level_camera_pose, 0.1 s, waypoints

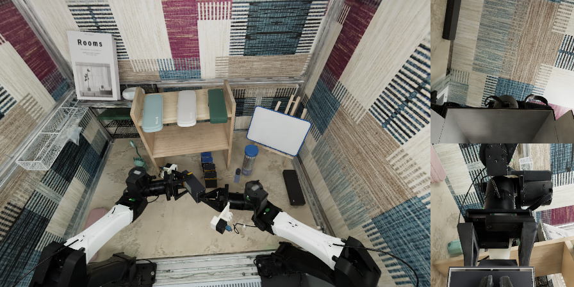R -44 629 268, -99 3 10, -1 -98 22, 6. L -106 647 338, 98 8 20, 3 -97 23, 61. Camera 900, 0 77 64, 100 0 0
R489657317401503510499402522006 L473662335598508520503403523061

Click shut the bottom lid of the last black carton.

R494657313401505513498403523005 L474662334598507518503403523058
